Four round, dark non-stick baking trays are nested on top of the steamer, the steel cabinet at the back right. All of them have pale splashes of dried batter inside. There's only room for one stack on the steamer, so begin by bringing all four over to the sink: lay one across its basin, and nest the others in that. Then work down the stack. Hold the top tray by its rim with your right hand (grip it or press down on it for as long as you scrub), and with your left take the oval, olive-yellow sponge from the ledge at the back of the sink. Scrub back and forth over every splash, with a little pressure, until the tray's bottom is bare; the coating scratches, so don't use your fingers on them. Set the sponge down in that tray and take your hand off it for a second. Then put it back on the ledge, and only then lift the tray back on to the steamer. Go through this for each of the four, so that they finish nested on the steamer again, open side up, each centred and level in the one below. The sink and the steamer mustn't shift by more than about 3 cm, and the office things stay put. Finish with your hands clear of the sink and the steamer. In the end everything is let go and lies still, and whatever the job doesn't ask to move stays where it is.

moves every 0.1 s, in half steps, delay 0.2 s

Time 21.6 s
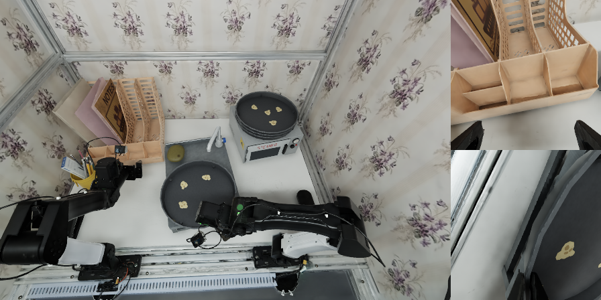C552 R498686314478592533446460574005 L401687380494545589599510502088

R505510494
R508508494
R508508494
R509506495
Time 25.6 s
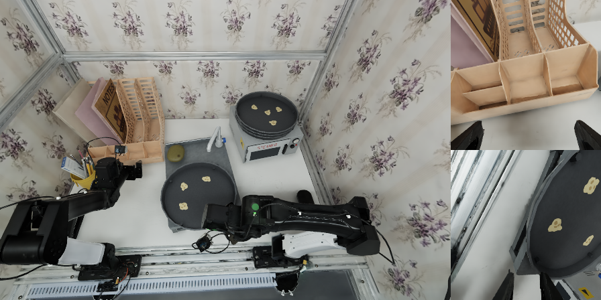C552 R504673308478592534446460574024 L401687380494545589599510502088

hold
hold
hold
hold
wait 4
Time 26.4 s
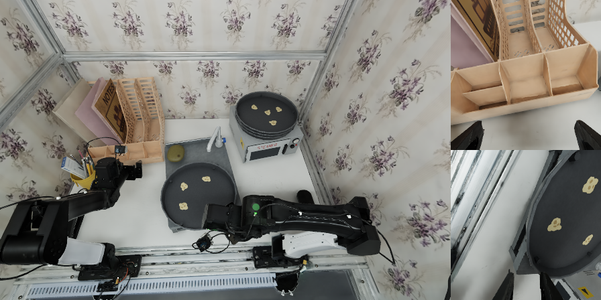C552 R504672308477591534446459573024 L401687380494545589599510502088

hold
R512488516498502501500
R530474532498504501500
R547462547498506501500
R556458550498504497500
R560462547497502492500
R543478530495496491500
R544480527495494491500
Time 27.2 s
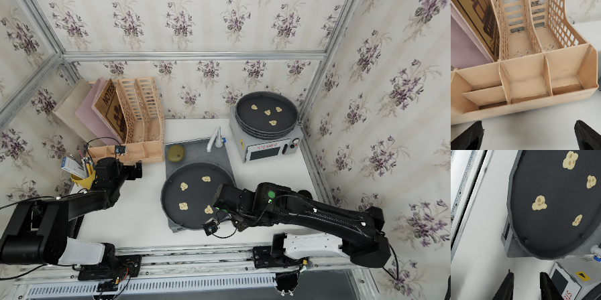C552 R511664318477590537455456578024 L401687380494545589599510502088

R547478532494494492500
R555468541495498494500
R541476529495496496500
R535480526495492496500
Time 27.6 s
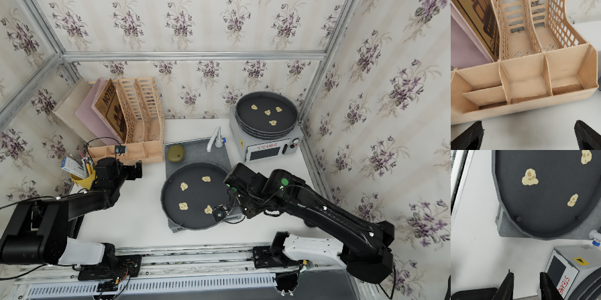C552 R519659326481590539458457580024 L401687380494545589599510502088

R539480531494492495500
R547472544492496496500
R532482531492494496500
R527492535492490496500
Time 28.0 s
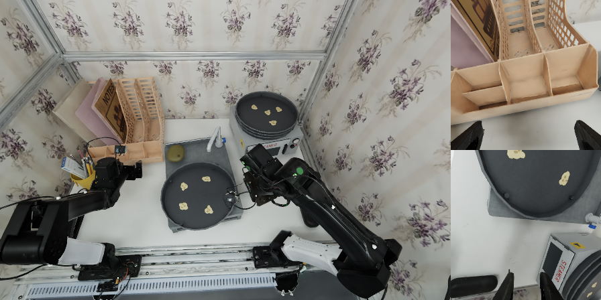C552 R528652334483590541463456582024 L401687380494545589599510502088

R529498541490490497500
R540492558492496499500
R526496546494494499500
R518502546493492501500
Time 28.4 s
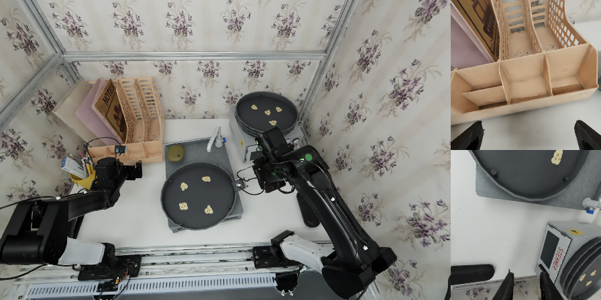C552 R534649341485591540464458583024 L401687380494545589599510502088

R522506554494494502500
R531506572494498502500
R521508557
R517506561498496504500
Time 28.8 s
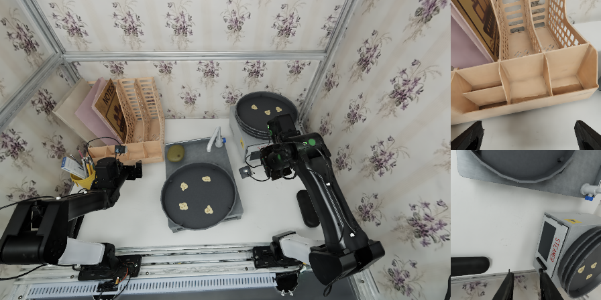C552 R540649351488592538466460585024 L401687380494545589599510502088

R522504567501498504500
R530502581501500504500
R522506567
R522508567499498506500
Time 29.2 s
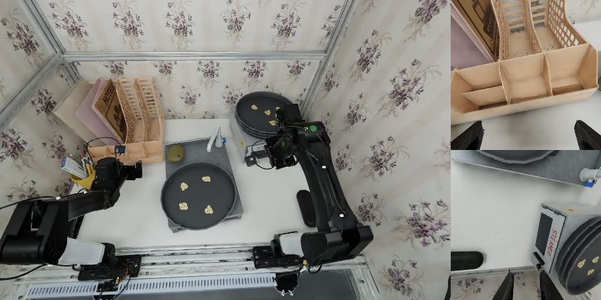C552 R545648360489592538469460586024 L401687380494545589599510502088

R524506570499500506500
R534504583499502506500
R524510567
R525512564498500504500
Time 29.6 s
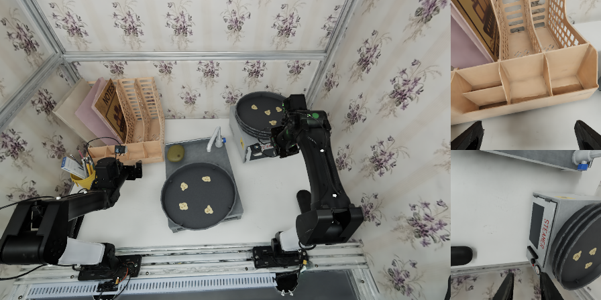C552 R550648371489591539472460587024 L401687380494545589599510502088

R526510566498502504500
R533508575498504504500
R527514560495502504500
R522520548494502505500
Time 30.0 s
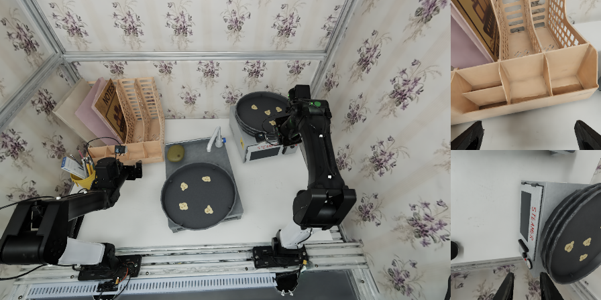C552 R555647382491591541474458587024 L401687380494545589599510502088

R519518538494500505500
R518516536494500505500
R517520532492500506500
R512524526491500505500
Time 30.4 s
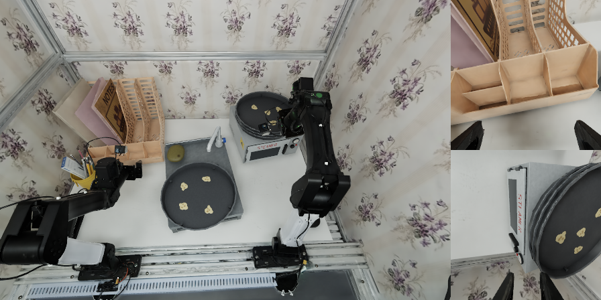C552 R559646389492590542476457587024 L401687380494545589599510502088

R509524518491500505500
R508522517491498505500
R509522515491500505500
R511524517491500505500
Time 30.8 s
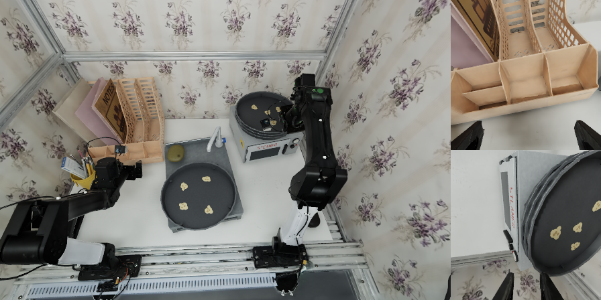C552 R560646393492590543477457587024 L401687380494545589599510502088

R509526515489500506500
R507526509489498506500
R505526506491498505500
R502526499491498505500
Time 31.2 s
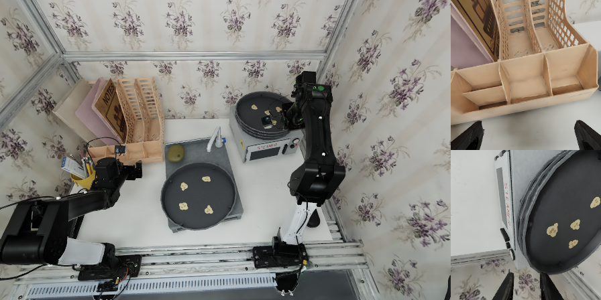C552 R562646395493590542478457588024 L401687380494545589599510502088

R500526500491498505500
R500526500491498505500
R500526500491498505500
R500524500491498505500
R500520500494498505500
R499512498
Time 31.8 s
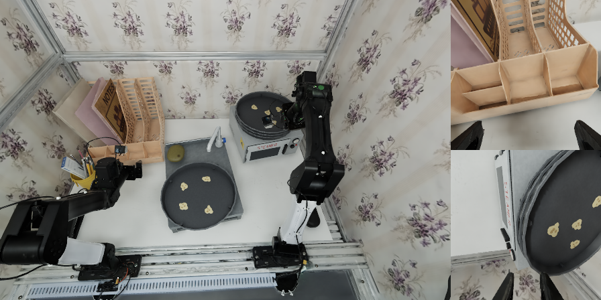C552 R562648395491591540478459589024 L401687380494545589599510502088

R499504498
hold
hold
hold
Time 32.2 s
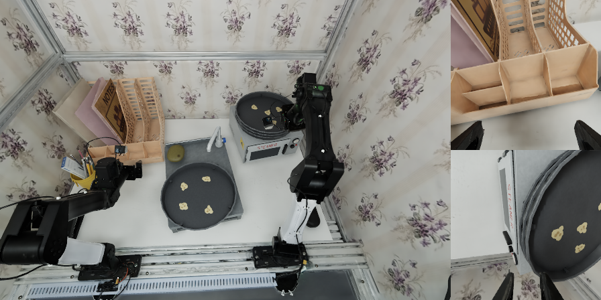C552 R562649395490592539478460589024 L401687380494545589599510502088

hold
R505514506500496500500
R508526514502494499500
R512540526502490499500
R513540536506488498500
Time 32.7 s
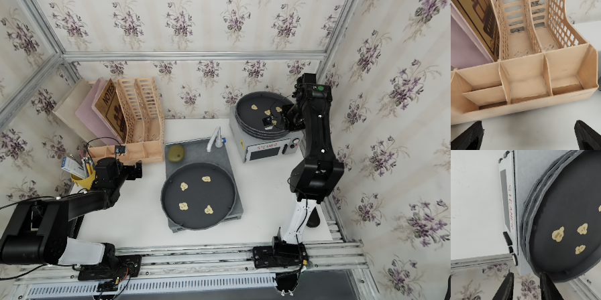C552 R562651395489592537477462589024 L401687380494545589599510502088

R511534540509488498500
R509528534509490498500
R505522532507492499500
R502516529507496499500
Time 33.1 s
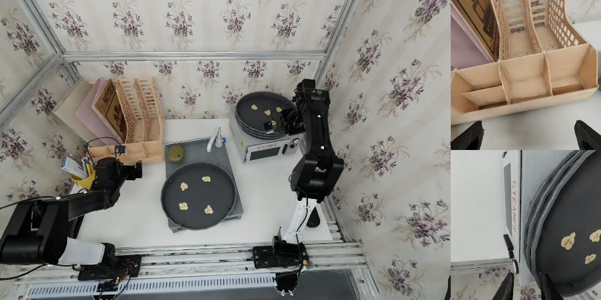C552 R564658398487593536473462589024 L401687380494545589599510502088

R501516524507496499500
R502514519506498501500
R501512517
R500510520506500498500
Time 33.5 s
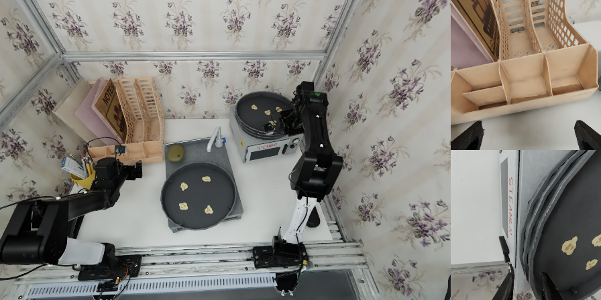C552 R564661400486592536471461588024 L401687380494545589599510502088

R500514520
R499514518
R501510517
R501506514
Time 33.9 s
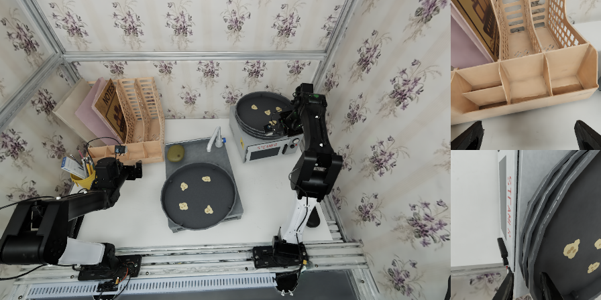C552 R564663401486592537471461587024 L401687380494545589599510502088

R503504510
R503502510
R502502509
R502500509
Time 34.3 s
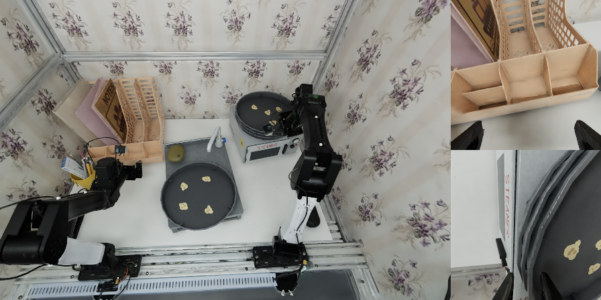C552 R564663402486592537471460587024 L401687380494545589599510502088

R503500508
R502502506
R502502503
hold
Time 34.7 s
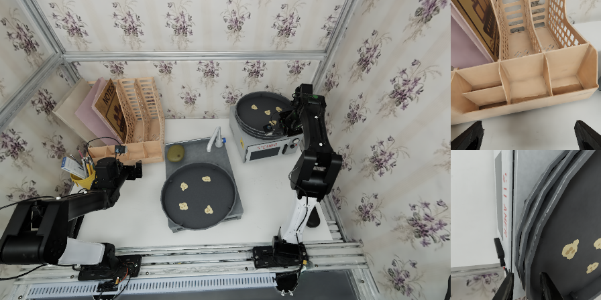C552 R564663403487591539471459586024 L401687380494545589599510502088

hold
hold
hold
hold
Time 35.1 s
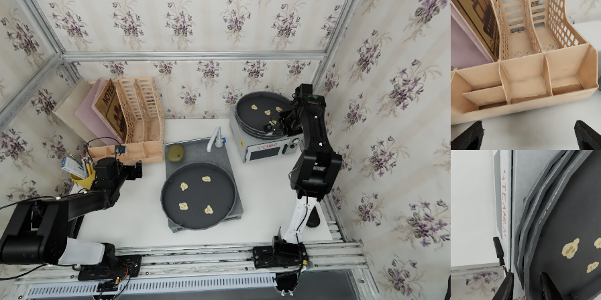C552 R565663403487591539471459587024 L401687380494545589599510502088

R497500500498500501476
R497500500498500501476
R499500498500500503491
hold
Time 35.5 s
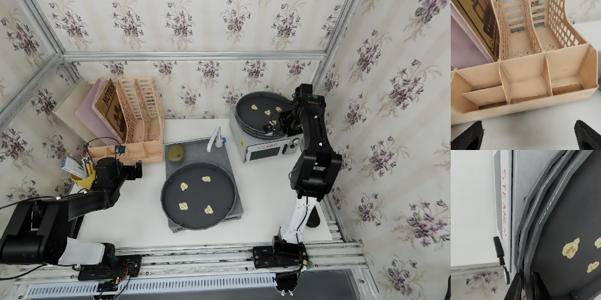C552 R565663403488591539471459587005 L401687380494545589599510502088

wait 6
R498492501
R498486504501500502496
R501472507
R502460509506500501496
R502442506511500504496
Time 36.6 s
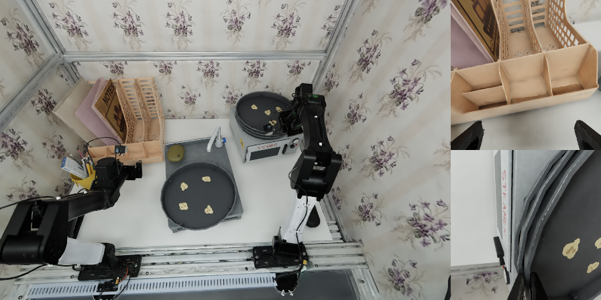C552 R565662403487592537471461587005 L401687380494545589599510502088

R501428504516500505496
R490400490525498506496
R482380481531496507496
R466398456528492506495
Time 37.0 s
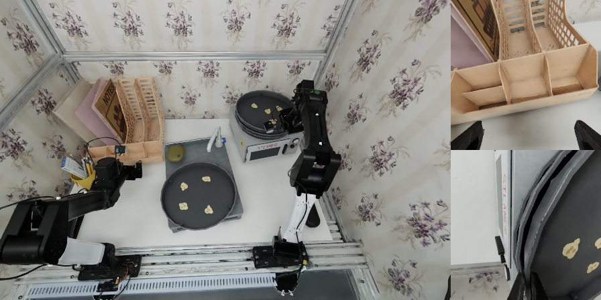C552 R564658403485591538472460587005 L401687380494545589599510502088

R452404436525490503495
R445418423524490502495
R455434449523492500495
R452450454520490500495
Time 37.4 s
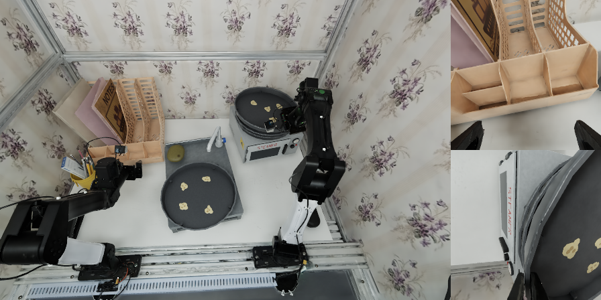C552 R559651392482590539471457586005 L401687380494545589599510502088

R453458456520492500495
R447460442519490498495
R461450459523492497495
R464444460526494498495
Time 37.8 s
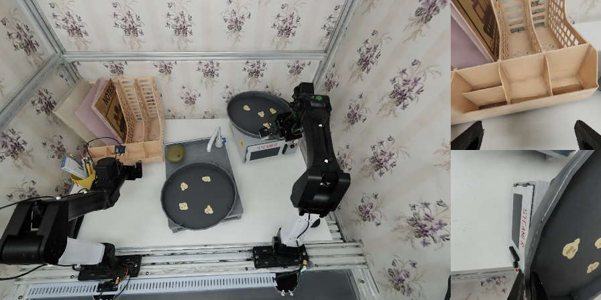C552 R552652383479591536468459586005 L401687380494545589599510502088

R466452456523496497495
R455462442520494497495
R465460459522494496495
R468458459522496496495
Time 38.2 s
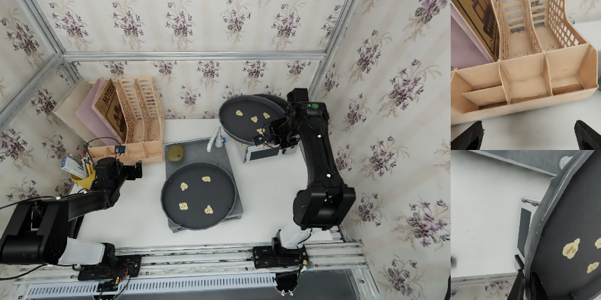C552 R545650373478591536465458584005 L401687380494545589599510502088

R467460455520496497495
R457468442518494496495
R468466456519496498495
R472466454519498498495
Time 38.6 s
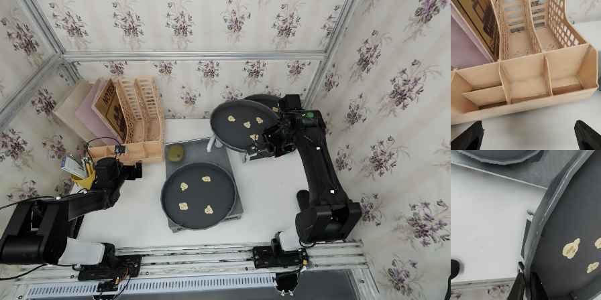C552 R538649365477590536461457582005 L401687380494545589599510502088

R470468452518498496495
R459472438516496498495
R470470455517498499495
R474470454517500499495
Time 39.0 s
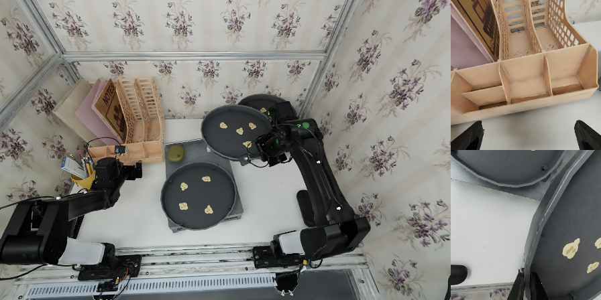C552 R531648355476590535457457579005 L401687380494545589599510502088

R473472452516502501495
R463476443514500499495
R474474457516500501495
R477474457517502502495
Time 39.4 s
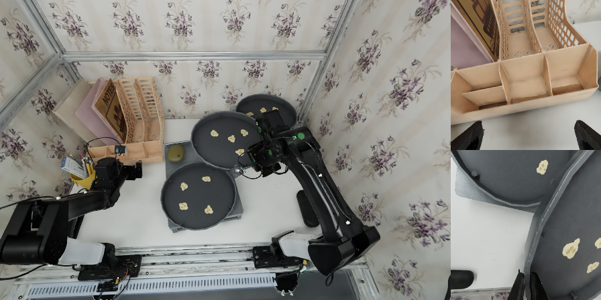C552 R524648345475591534453458578005 L401687380494545589599510502088

R474474457517504502495
R464476444517502502496
R475474461516502505495
R477474464516506505495
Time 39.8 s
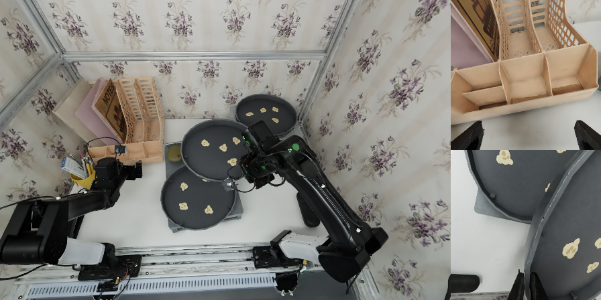C552 R518648335475591532448459575005 L401687380494545589599510502088

R475474461515508506495
R462474448518504506495
R471472466517506509495
R474470472516510511495
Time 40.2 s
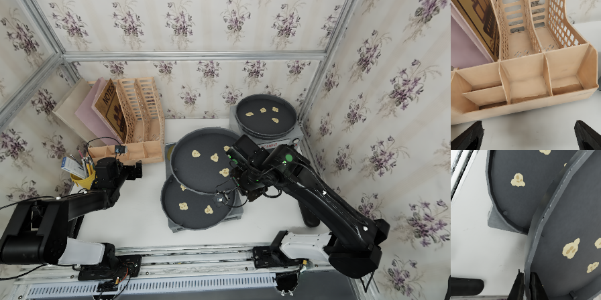C552 R512648324475592530443461573005 L401687380494545589599510502088

R469470471516510511495
R457470458517506509495
R464468473515506513495
R466480479517510515495
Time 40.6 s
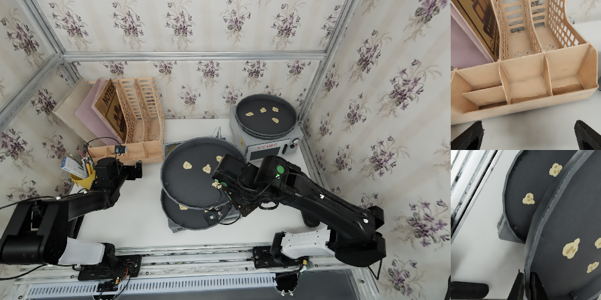C552 R506649312477593529439463570005 L401687380494545589599510502088

R466492479515510516495
R460500475515506513495
R462528481511508511495
R465546497513514513495
